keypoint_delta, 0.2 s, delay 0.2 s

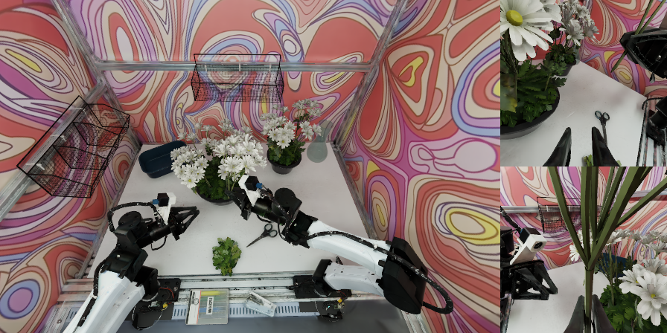R -59 558 361, -90 -4 43, 43 0 90, 4. L -182 637 332, 81 9 58, 58 -28 -77, 22. Camera 857, 1 77 64, 100 -1 0

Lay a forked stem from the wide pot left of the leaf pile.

R463492505495519481487519474 L517488491505464491499446505
